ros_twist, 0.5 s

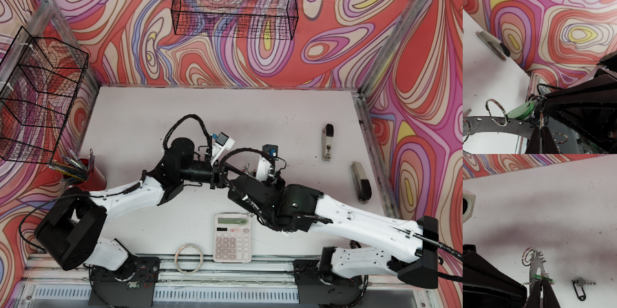R 212 -75 242, 79 12 -61, 1 -98 -19, 2. L 212 -42 223, -7 -99 -11, -62 -4 79, 2. Camera -123 -5 932, 50 0 -87, 1 -100 1

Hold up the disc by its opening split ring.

right_twist: {linear: {x: 0.001, y: -0.001, z: 0.000}, angular: {x: 0.00, y: 0.00, z: 0.00}}
right_gripper: {position: 0.000}
left_twist: {linear: {x: -0.006, y: 0.008, z: 0.002}, angular: {x: 0.00, y: 0.00, z: 0.00}}
left_gripper: {position: 0.000}
